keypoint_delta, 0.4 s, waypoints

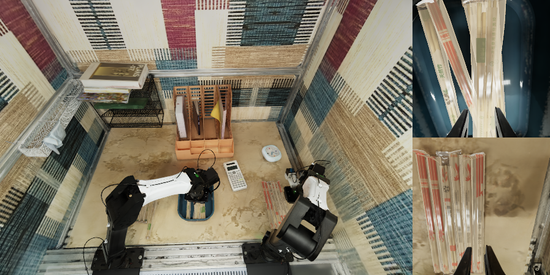R 375 846 327, -3 99 16, 100 2 5, 18. L -50 870 337, 0 99 13, 99 2 -10, 29. Camera 915, -1 77 63, 100 1 0

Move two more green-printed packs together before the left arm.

R477450502496499499505499499 L500508502500499509509500508
